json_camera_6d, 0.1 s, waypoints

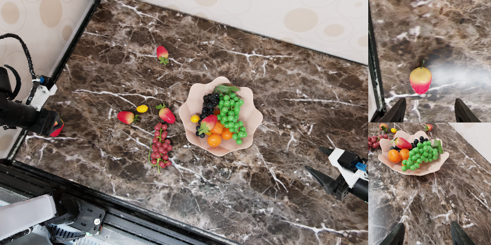R 336 95 595, -59 -44 68, 65 -75 8, 57. L -396 -4 692, 7 12 99, 95 30 -10, 58. Camera 748, 0 -28 -96
{"right": {"position": [0.336, 0.095, 0.595], "rotation": [-0.479, -0.494, -0.726, 0.655, -0.752, 0.079], "gripper": 0.057}, "left": {"position": [-0.396, -0.004, 0.692], "rotation": [0.310, -0.946, 0.097, 0.948, 0.301, -0.102], "gripper": 0.058}}

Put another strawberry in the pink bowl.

{"right": {"position": [0.336, 0.095, 0.595], "rotation": [-0.475, -0.493, -0.729, 0.654, -0.752, 0.082], "gripper": 0.057}, "left": {"position": [-0.411, -0.006, 0.690], "rotation": [0.317, -0.943, 0.103, 0.947, 0.308, -0.094], "gripper": 0.059}}
